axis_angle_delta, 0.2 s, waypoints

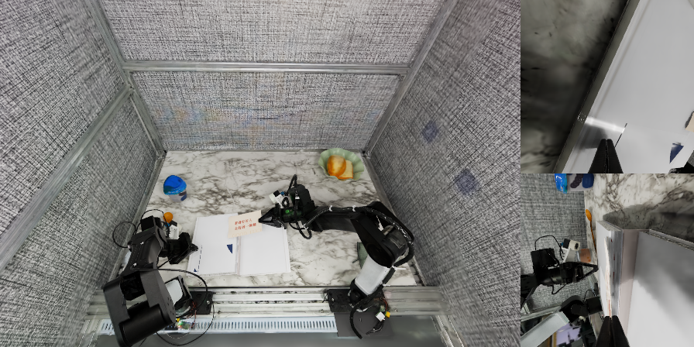R 264 27 98, 1 92 -39, 1 -39 -92, 1. L 177 287 39, 29 -49 -82, 41 -71 57, 0. Camera -141 52 868, 64 -2 -77, -2 -100 2

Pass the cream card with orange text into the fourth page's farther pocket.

right position: -0.5 0.4 0.7; rotation: -0.26 0.61 0.75 1.7; gripper: 2.0
left position: -0.3 0.1 -0.4; rotation: 0.49 0.87 0.05 1.2
